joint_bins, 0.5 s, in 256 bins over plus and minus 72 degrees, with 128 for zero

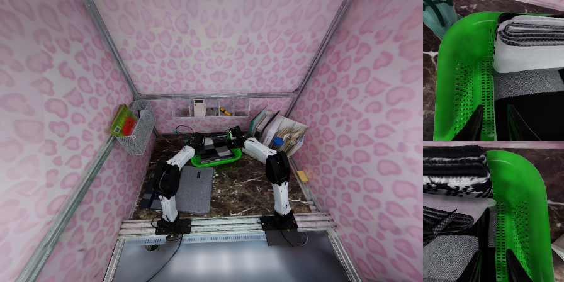R joints 24 124 104 -37 2 16, 505 -79 107, 51 21 -83, 17 -98 -14, 29. L joints -21 110 85 -33 -11 -29, 465 161 109, 55 -1 -83, 16 -98 12, 30. Camera -108 66 898, 64 0 -77, -3 -100 -2

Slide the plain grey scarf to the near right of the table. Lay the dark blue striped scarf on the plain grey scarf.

128 127 154 101 127 127 83 129 123 148 105 129 129 82
